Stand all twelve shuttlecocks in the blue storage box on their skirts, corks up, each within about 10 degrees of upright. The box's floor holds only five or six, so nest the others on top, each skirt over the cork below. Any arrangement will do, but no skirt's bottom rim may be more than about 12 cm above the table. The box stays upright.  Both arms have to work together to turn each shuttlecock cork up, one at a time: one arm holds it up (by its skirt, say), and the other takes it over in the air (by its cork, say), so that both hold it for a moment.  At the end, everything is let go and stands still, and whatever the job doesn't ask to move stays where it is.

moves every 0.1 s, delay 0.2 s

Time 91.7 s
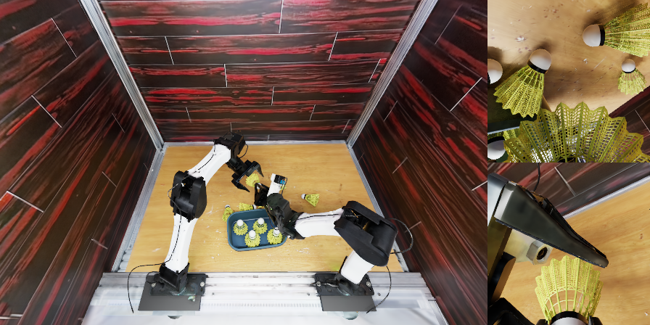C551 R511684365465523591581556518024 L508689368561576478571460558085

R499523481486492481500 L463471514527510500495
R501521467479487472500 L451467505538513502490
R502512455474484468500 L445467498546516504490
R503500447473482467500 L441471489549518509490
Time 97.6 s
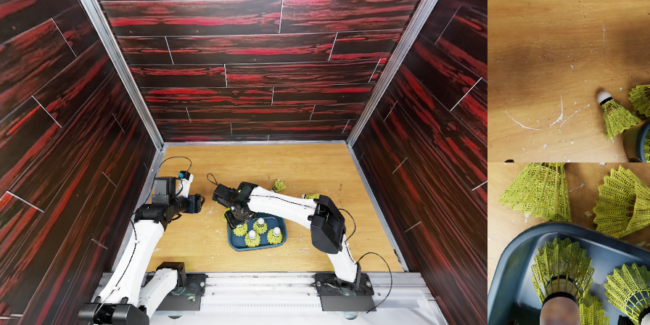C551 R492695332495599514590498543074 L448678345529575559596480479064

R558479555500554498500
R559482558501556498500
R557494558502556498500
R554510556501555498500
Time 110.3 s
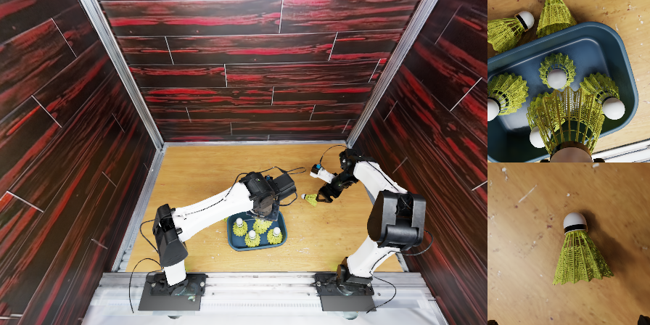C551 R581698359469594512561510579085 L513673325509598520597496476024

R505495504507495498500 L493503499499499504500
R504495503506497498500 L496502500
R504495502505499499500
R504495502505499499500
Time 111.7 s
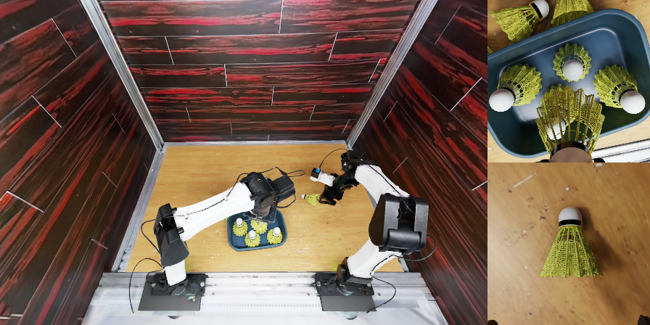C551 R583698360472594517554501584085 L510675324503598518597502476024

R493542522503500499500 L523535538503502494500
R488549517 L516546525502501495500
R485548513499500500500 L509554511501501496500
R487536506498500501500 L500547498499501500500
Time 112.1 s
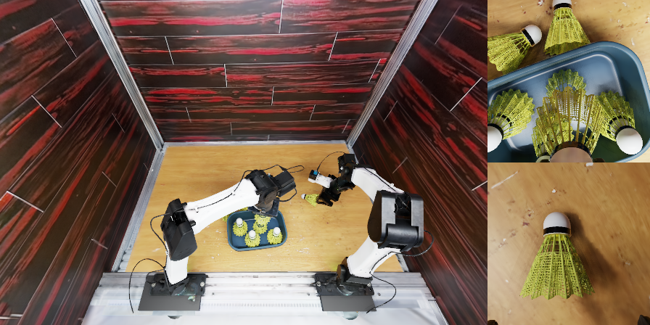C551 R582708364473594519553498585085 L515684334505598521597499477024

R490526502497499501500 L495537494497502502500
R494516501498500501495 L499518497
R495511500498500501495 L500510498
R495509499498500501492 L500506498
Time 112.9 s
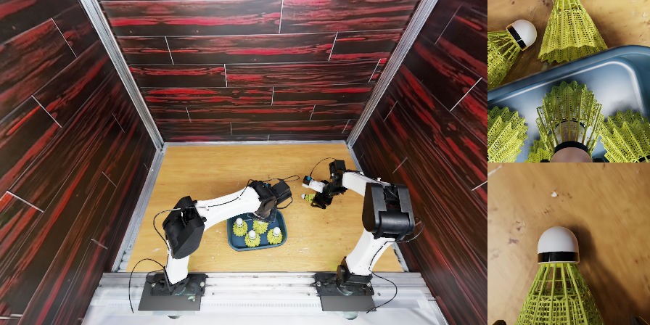C551 R579717364473595518552499585072 L513697333503598519597502477024

R497503500498500501492 L500502498
R499501501500500500492
R499499501500500500492
R499499501500500500492
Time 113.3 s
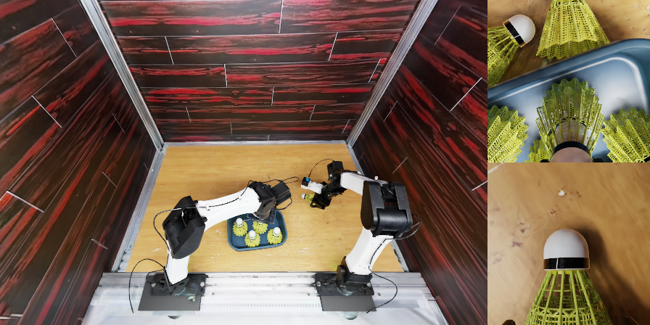C551 R579719364472595515552501585063 L513698333503598518597501476024

R499499501500500500495
R499499501500500500506
R497491497499501502500 L499500500500499500525
R496483493497502504500 L499500500500499500525
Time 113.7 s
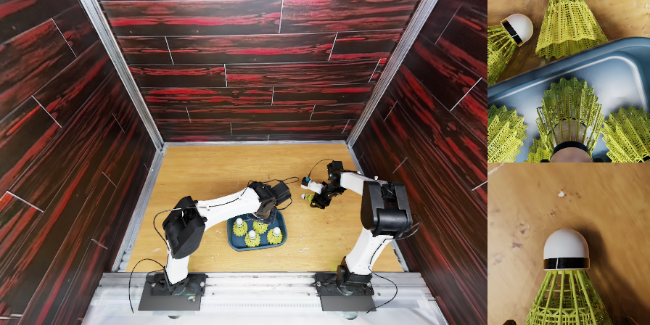C551 R578719364472595515552502585063 L513698332503598518597501475024

R486465505507504509500 L496492495497501501515
R476448518518505514500 L493484490494502502500
R452435524530505523500 L492468492489502495516
R432433524537503531500 L493453496485501487516
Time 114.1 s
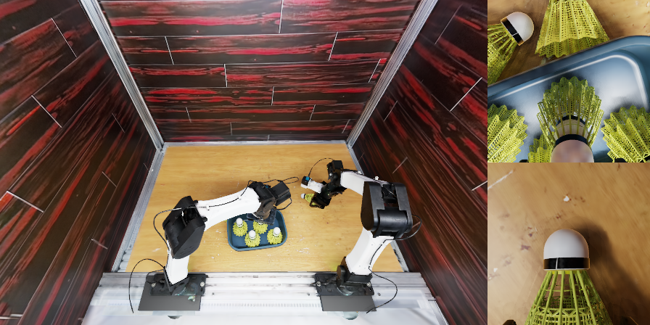C551 R576713364469593519555502583063 L512698331502599515597502475048

R418440513535497538500 L488442514483498472509
R415442510534493542500 L484433527483496459500
R417444506530488543500 L486434542487498451500
R419443502528484543500 L494440549492501448500
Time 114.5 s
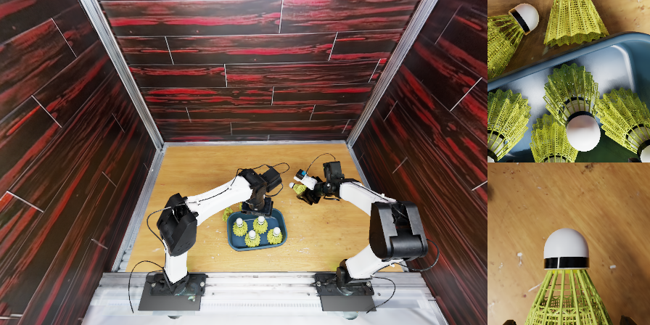C551 R554700366444571543556493583063 L507687338521598500596480483064

R432457502521484534500 L516452553498510447500
R446477500513485524500 L532458557504515447500
R470486501509491514500 L536476556505515458500
R486486501507495509500 L532490550503512469500
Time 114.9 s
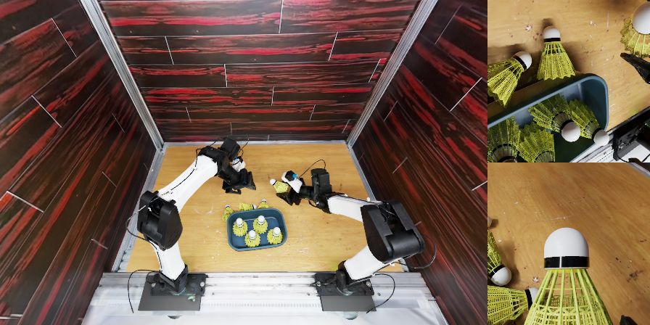C551 R531694366419542542545497589063 L501674358563578496578437493064

R496483502508498506500 L523489529503509480500
R499486501507499504500 L516484513504506486500
R500490500505499503500 L510480502504504490500
R500492499504499503500 L508480501505503492500
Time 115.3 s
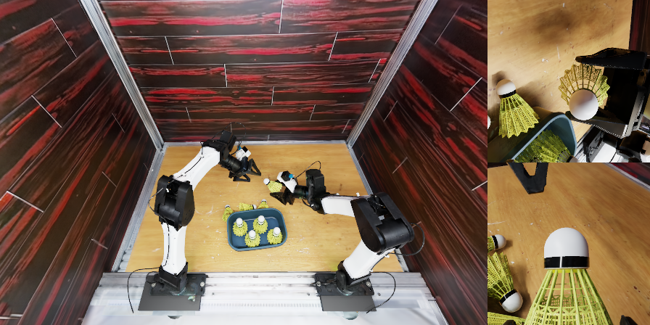C551 R527693366416536540542497591063 L508677369577563490562423489064

R501493500504500502500 L507482502505503494500
R501494500503500501500 L506483501505503495500
R501495501 L505485501504502496500
R501496501 L504489500503501497500
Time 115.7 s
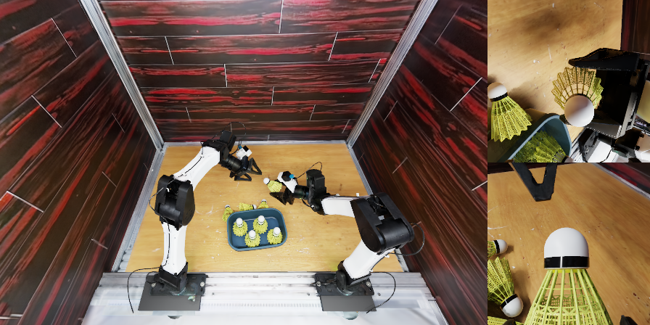C551 R527692366415533540541496591063 L509675370579560490559420487064

R501496501 L502493499
R501497501 L501495499
R501497500 L500496499
L500496499
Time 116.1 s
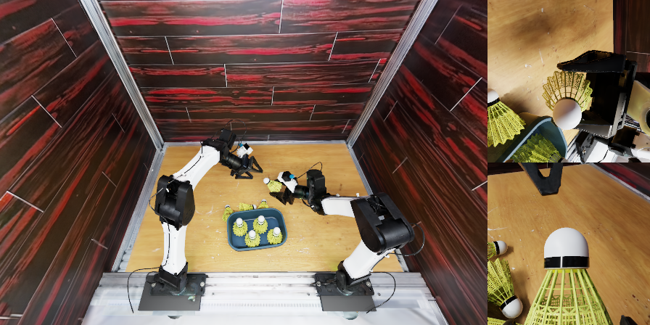C551 R527691366415533540541495591063 L510673370580559490557419485064

L500497499
hold
R500502500
R500502500 L499502500
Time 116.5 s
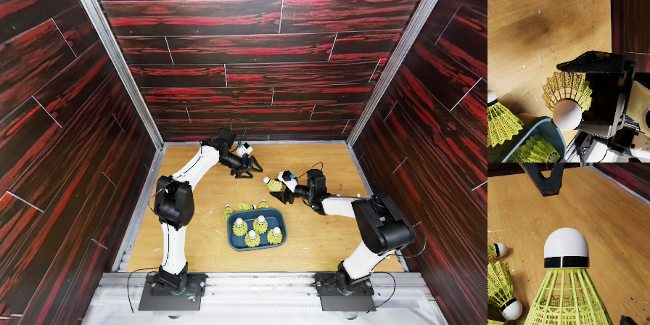C551 R527690366414532541541494591063 L510672370581558491556419483064

R500502500 L499503500
R500502500 L499503500
L500503499
R500502500 L500503500
R500502500 L500502500
L499502500
L499502500
L499502500
L500502499
L508507504501498500500
L516512510503496500500
L526519508503496500500
L534523504503497499500
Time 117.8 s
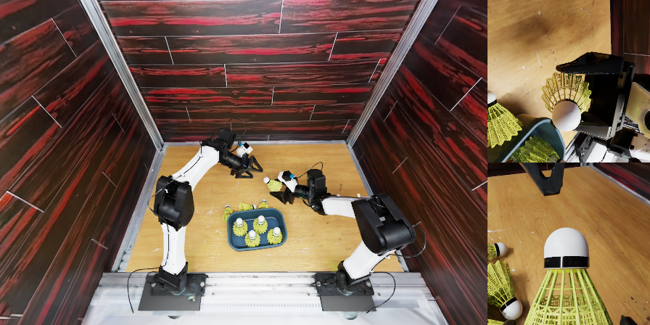C551 R527690366414532541541494591063 L510674371581558492557419485064

L529522499501499500495
L521518497500501500495
L511511502501500500490
L505511503500500501490
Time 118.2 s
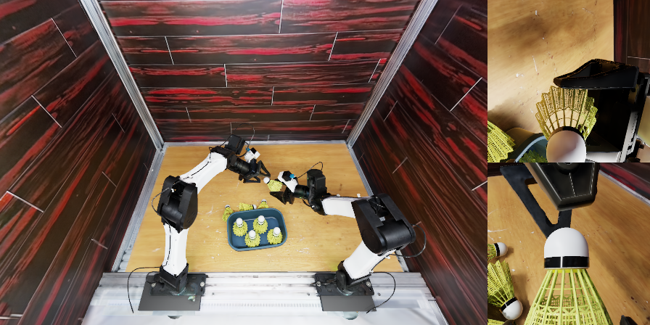C551 R527690366414532541541495591063 L520678368581558492556419484059

L502512504499499501490
L501511504499499501490
L501511504499499501490
L501511504499500502490
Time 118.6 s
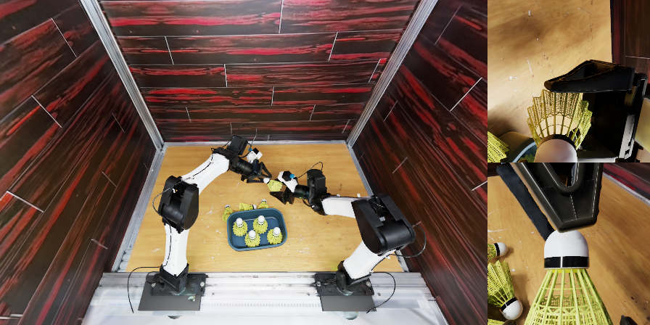C551 R527690366414532541541495591063 L520678368582557492555418484044

L501510503499500501490
L501508503500500501490
L501504503500500500490
L500501502501500500490
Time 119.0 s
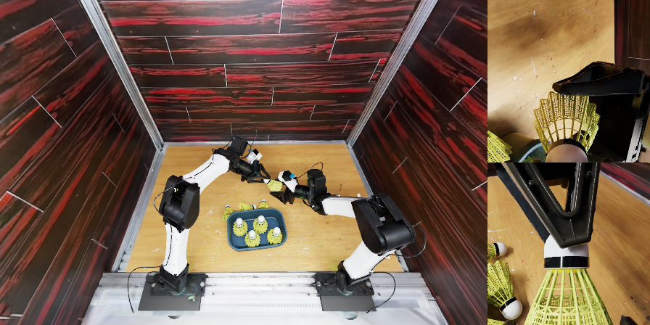C551 R527690366415532541541495591063 L520681369581558492557419485030

L500500501501500500490
L500500501501500500490
L500500501501500500495
L500500501501500500495
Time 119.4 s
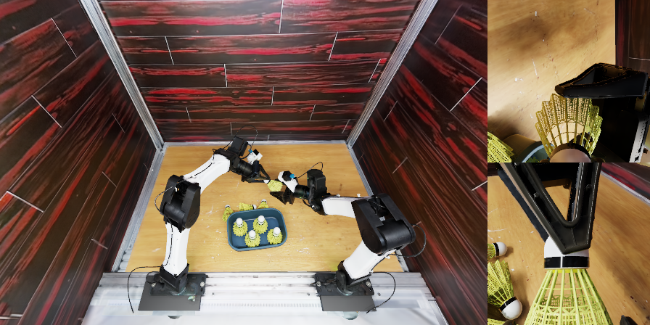C551 R527690366415532541541495591063 L521681369581558492556419485023

L500500501501500500495
L500500501500500500505
R502501497499499500523
R503503494499498500523
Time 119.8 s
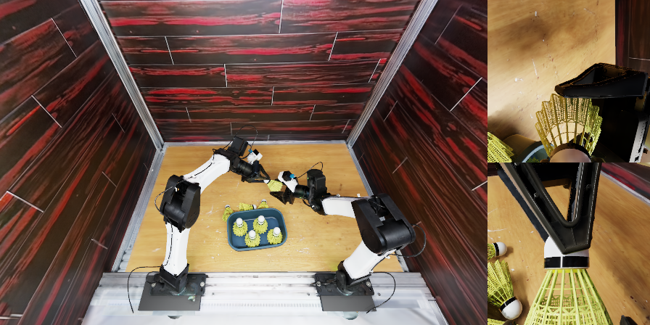C551 R527691366415532541541495591063 L521681369581558492556419485023

R508504490496498499514 L491499498499500504500
R513505486494498499500 L481498495498500508500
R527505480485506497495 L471491482495497518500
R537502475479514496495 L462485472492493526500
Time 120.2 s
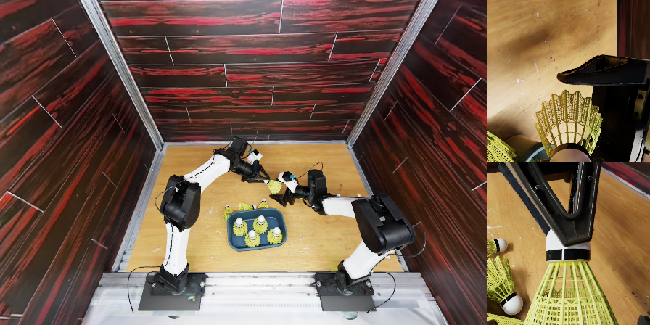C551 R529693365415535540542497591085 L520682369580560492558420484023

R541495469473523493490 L460473455496492536500
R541495466468529490490 L460459440501493543500
R541497462465533488490 L468455432509498545500
R543500460464535487491 L472462430513501545500
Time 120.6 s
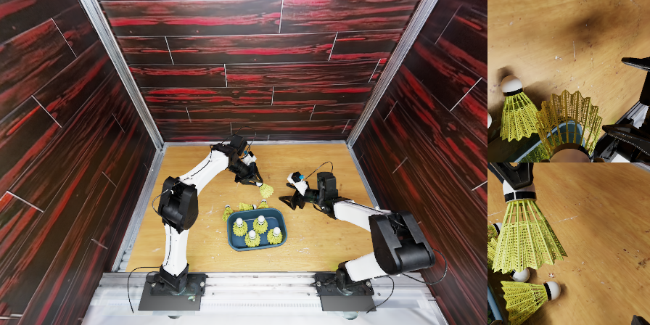C551 R541689359426547547558510581073 L511679362559581494580441490023

R542496462467534486494 L472481434517503543500
R540488465472533486500 L471495439521504541500
R528480475482525490500 L479502441519509532500
R518474484491517494500 L487504443516512523500
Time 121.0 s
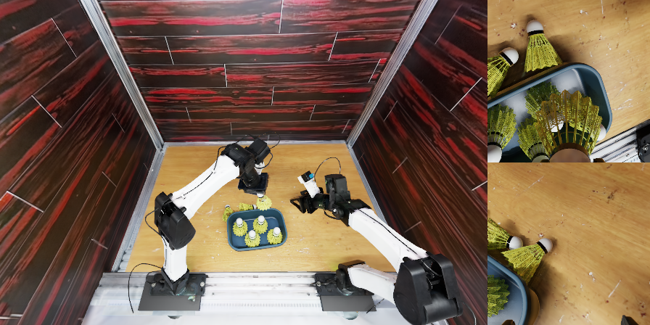C551 R552685349449569551582521554064 L512670339525597506593478472023

R510481491496510497500 L487500466510507513500
R505488495498506498500 L484496486507501508500
R502493496499503499500 L482492501504496504500
R500492498 L482491503503495503500
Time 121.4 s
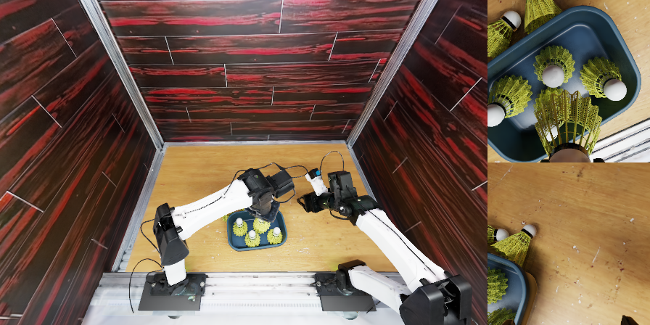C551 R556680345460576551589520541064 L513673324510598515590498456023

R499490500 L484492500502496502500
R498489501503501501500 L485492499502496502500
R498490501503500501500 L487493498501497501500
R499492500 L490496498
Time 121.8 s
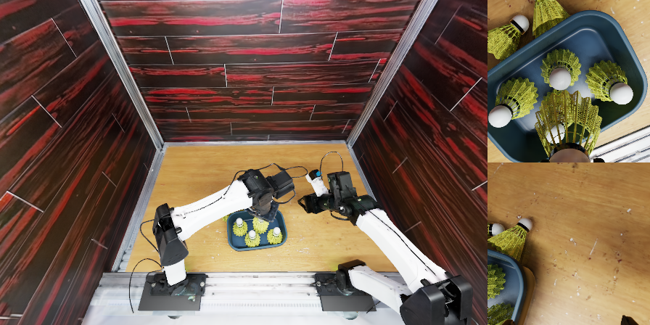C551 R557680345461577551590519539064 L511672325509598518591499458023

R500495501 L494500499
L498502499
L500502500
L501502500
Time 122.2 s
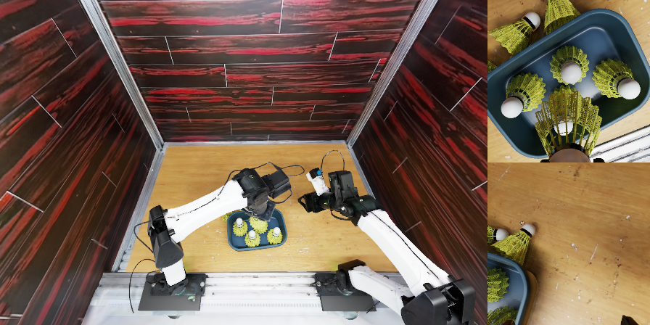C551 R556678345461576552590519540064 L509670325508598519591500460023

L501502500
L501502500
L502502500
L502501500
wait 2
L510505511501502498500
L519509522502503497500
L526522532503502495500
L532533537504501494500
L525540526504501494500
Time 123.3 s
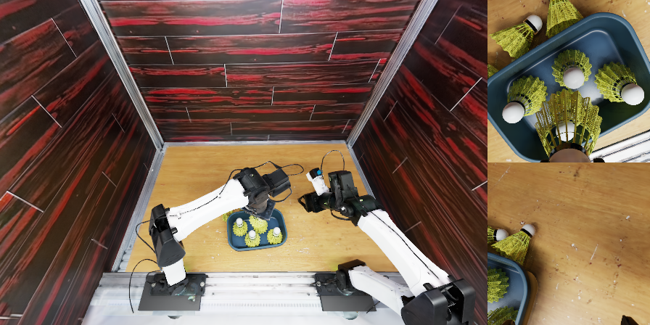C551 R556678345461576552590519540064 L510673329508598519592501460023

L517546513503501495500
L506542501500501499500
L500533498499501501500
L503515500
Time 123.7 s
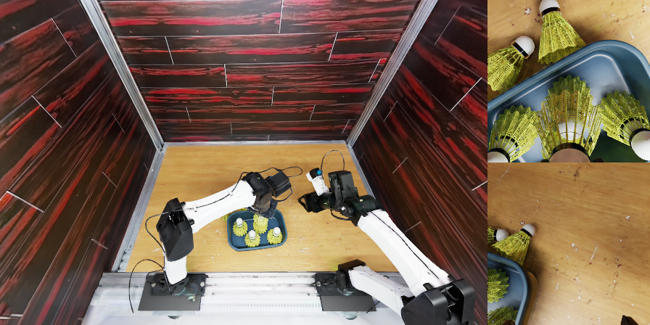C551 R556678345461576552590519540064 L512689333507598519592501461023

L504507501
L506502502
L505501502
L503501501
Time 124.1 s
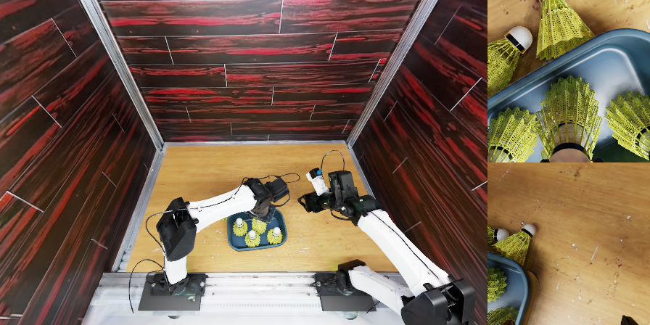C551 R556678345460575552590519540064 L512692333507598519592501461023

L502502500
L501502499
L501502499
L500502499499500500525
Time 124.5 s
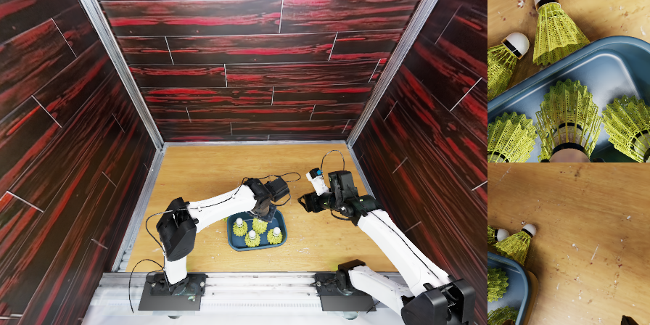C551 R556678345460575552590519540064 L513692333508598520592500460023

L500502499499500501525
L500502499499500500515
hold
hold
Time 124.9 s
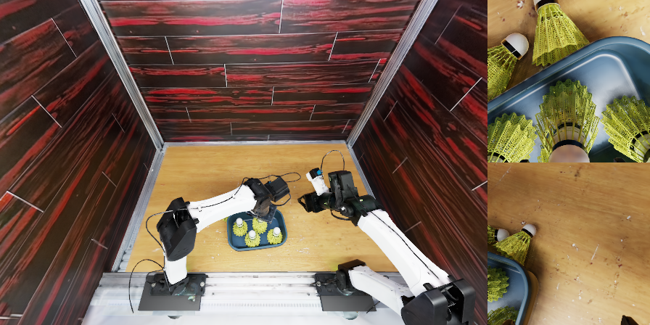C551 R556678345460575552590519540064 L513693333508598519592501460047

hold
L494492495498500502500
L487484491496499505500
L488467492496498503500
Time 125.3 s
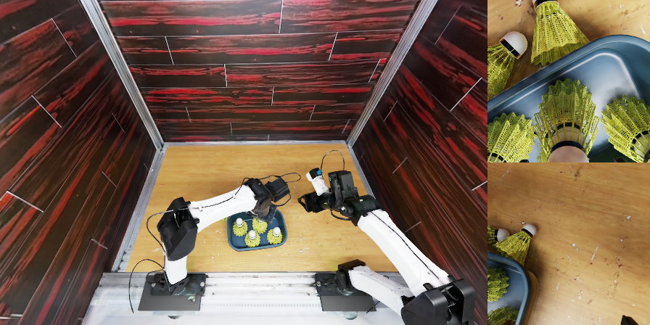C551 R556678345460575552590519540064 L513693333508598519592500460047

L493450495496496499500
L491457505497490493516
L484473513496484489516
L461501519493475488508
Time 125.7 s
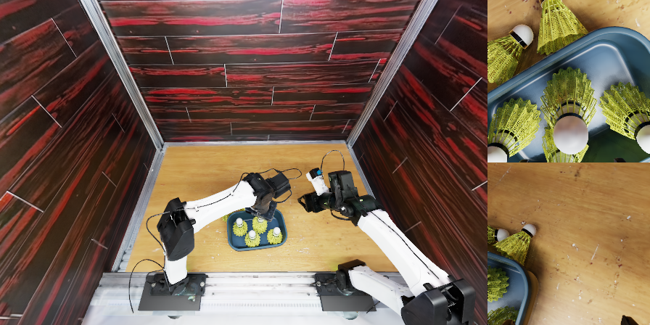C551 R556678345460575552590519540064 L513682333509598517592498461055

L447515522492469487500
L439523523492465486500
L440524525493464486500
L444523520495468490500
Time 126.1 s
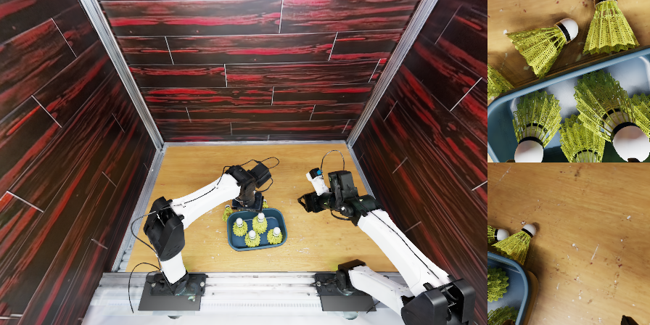C551 R556678345460576552590519540064 L494689339510599508599491491063

L446522515495473494500
L469509508498483496500
L489499505501492496500
L502491504504497496500
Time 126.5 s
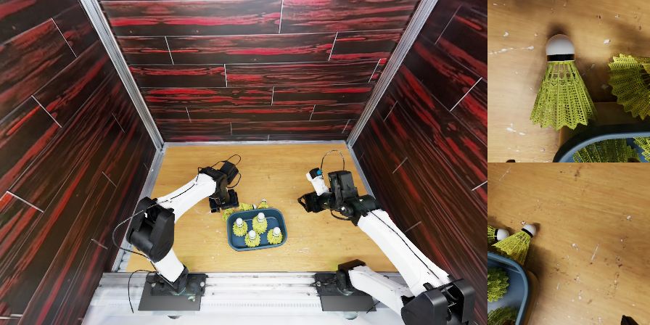C551 R556678345460576552590519540064 L473700344511599502596489525063

L505490502503499497500
L503490500503499497500
L503490500502499498500
L503491500502499498500
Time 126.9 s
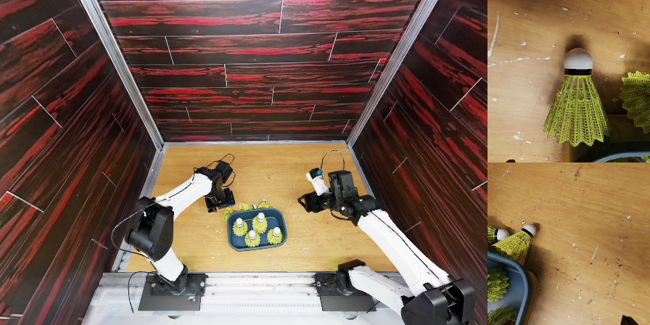C551 R556678345460576552590519540064 L474700345513599504596487526063

L502495499
L501498500
hold
hold
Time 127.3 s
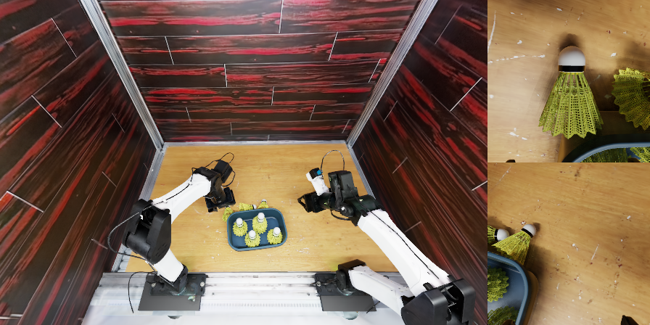C551 R556678345460576552590519540064 L474698345515599506595484527063

hold
L503507509504501500500
L507514517507502499500
L510530521507502499500
L511544521506502499500
L509553514502501501500
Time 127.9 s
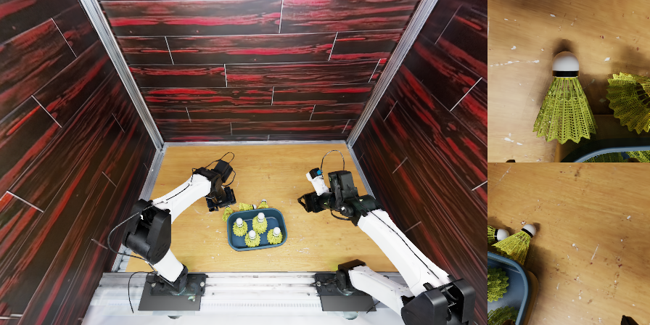C551 R556678345460576552590519540064 L476699347517598510595481526063

L507553509500500501500
L503541504499500502500
L500532500498501503500
L498521499499501502495
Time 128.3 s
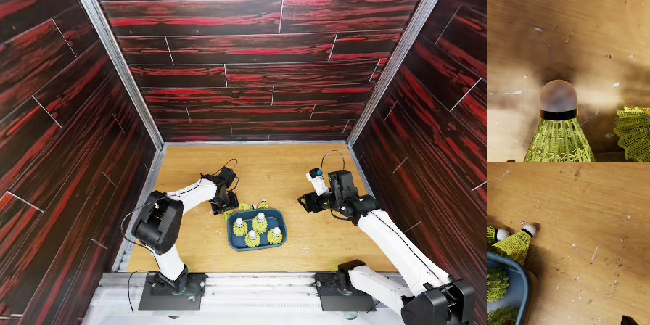C551 R556678345460576552590519540064 L478714349516598508595482525063

L498515499499501502495
L497512499499500502492
L497511499499500502492
L497511499499500502492
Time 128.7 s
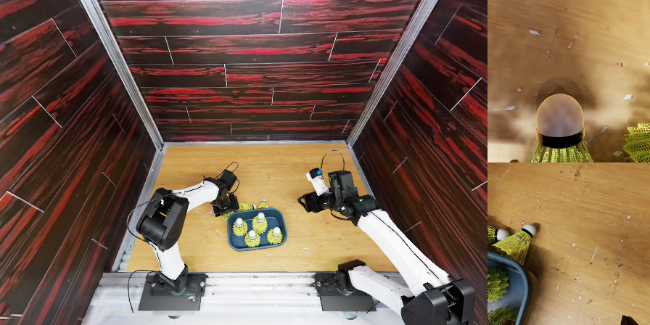C551 R556678345460576552590519540064 L478716349516598508595482525056

L497511498498500503492
L496510498498500503492
L497507498499500502492
L497507498499500502492
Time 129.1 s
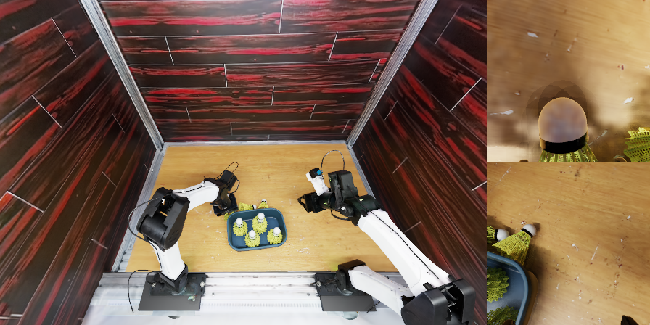C551 R556678345460576552590519540064 L478717349516598508595482525047

L497507498499500502495
L497507498499500502506
R489500497495493502500 L492501495496502503500
R479500494489485504500 L487494492493503504500
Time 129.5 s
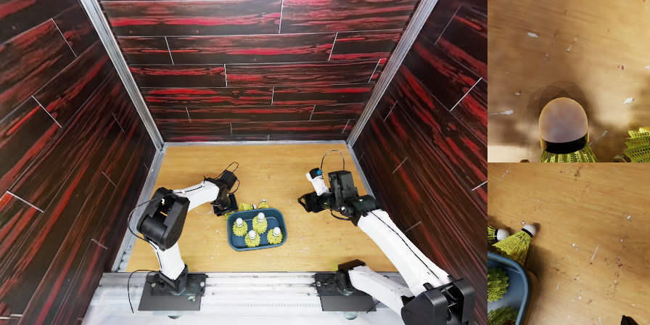C551 R556678345460576552590519540064 L478717349516598508595482525047

R464493501483477509500 L485477500494504503500
R453485506478471513500 L485461508495505501500
R446479513476470518500 L487447521505509492500
R443477513474470521500 L489440525513512486500
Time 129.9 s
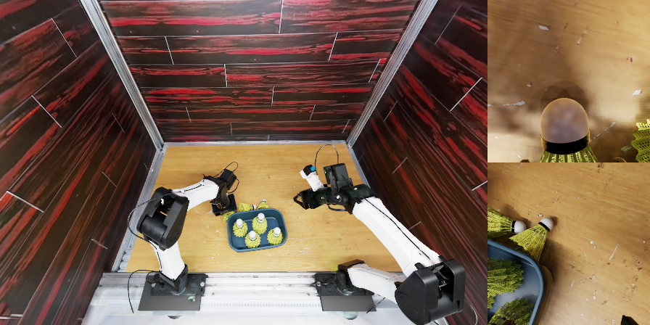C551 R548677348449579534581531551064 L476713350514599505596485523046

R444476513473472523500 L483433515525518480500
R444474514473474524500 L480423509536522476500
R451480521479480520500 L485426504544525478500
R458486528486486516500 L494432504548528482500
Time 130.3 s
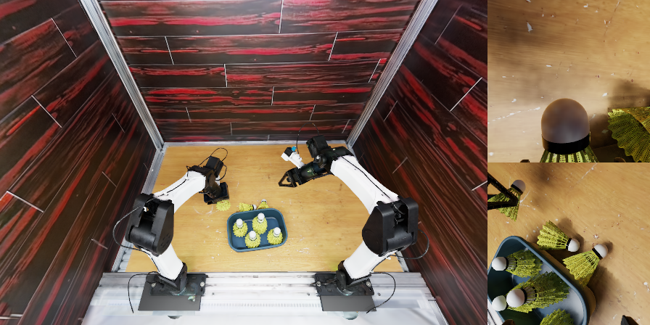C551 R531670363429571501557556560064 L469696356530593519594467510046

R475492512489492510500 L526451513546534486500
R487494497491495506500 L550463519543539489500
R495496484492497503500 L569470526542542490500
R496496486493498503500 L579470527543543490500
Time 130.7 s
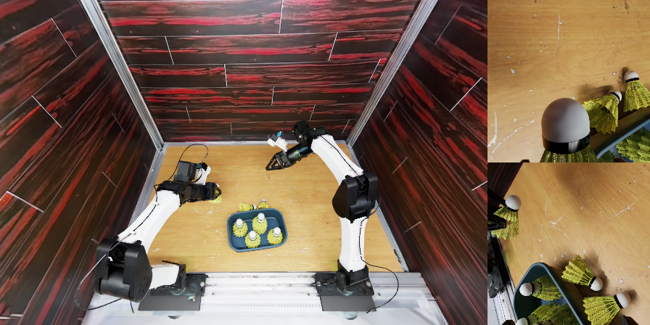C551 R522668374422562489544566561064 L469683356552574542586457472046

R495497489495498503500 L581472525542541489500
R496497489495498502500 L580474523541539489500
R496498491496498501500 L566482519532531490500
R498499494 L554488518524523492500
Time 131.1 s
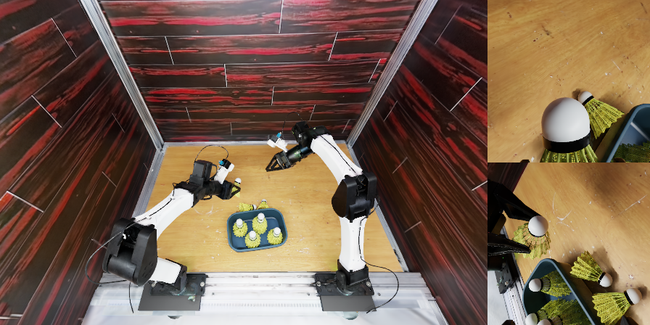C551 R521667372421560486542569559064 L492684361573558536562466429046

R499499498 L534481515518514493500
L520475512515509493500
L511472509512506494500
R500502502 L508474508510505494500
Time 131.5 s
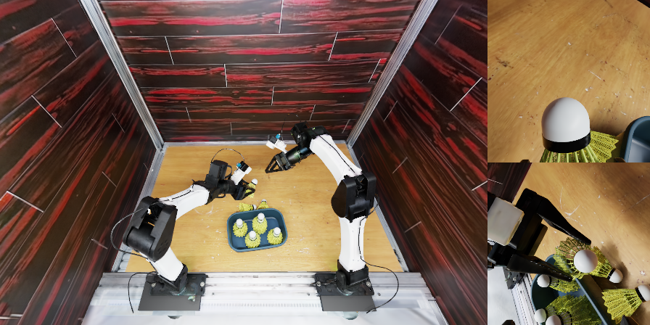C551 R521667369421559484541571557064 L504687363580552529548472417046

R500503502 L507476507509504495500
R500503502 L506479506508504495500
R500503501 L505482505507503496500
R500502501 L503487503505502497500
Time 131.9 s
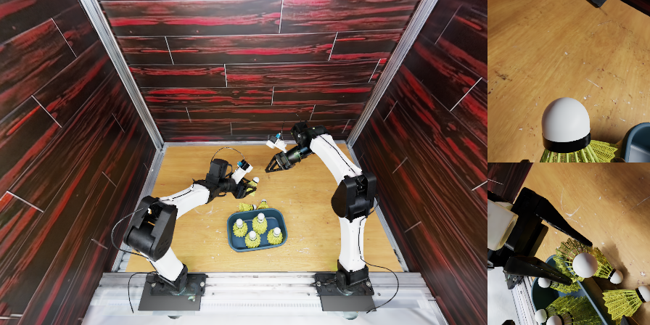C551 R521667370421559484541571558064 L505684365582549529545475414046

L502493501
L500497500
hold
hold
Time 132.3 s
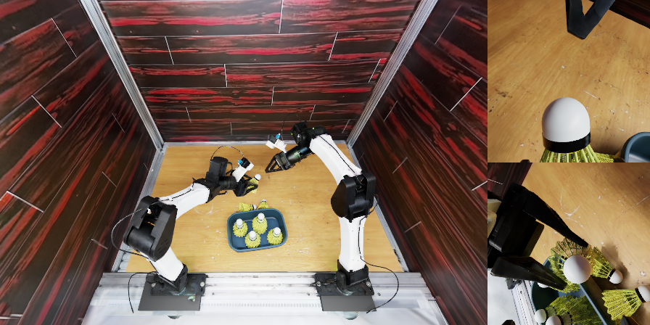C551 R521667370421559483541571557064 L507681365584545529543478412046

hold
R492509506497505498500
R484517511493510496500
R472526508490510495500
R464532504489510495500
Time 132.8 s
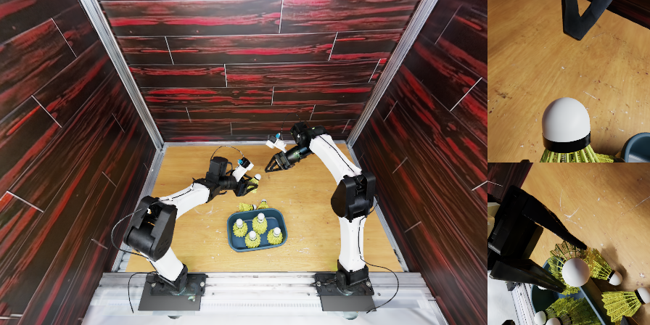C551 R519668371421559485543572555064 L507681365584545529543478412046

R471530498492505496495
R480525493494502497495
R492515498498502497490
R499509502500502498490
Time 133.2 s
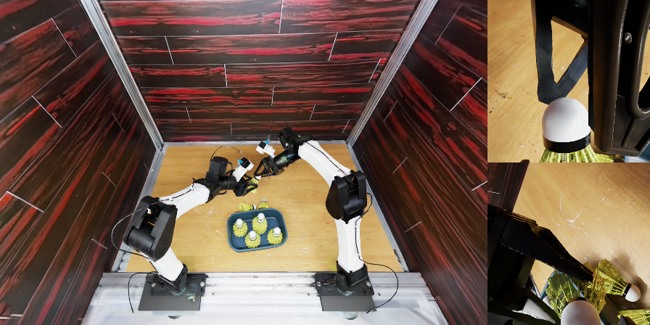C551 R508675368422559481546576547060 L507681365584545529543478412046

R501505503500502498490
R502505502500502498490
R502505501500502497490
R502505501500502497490
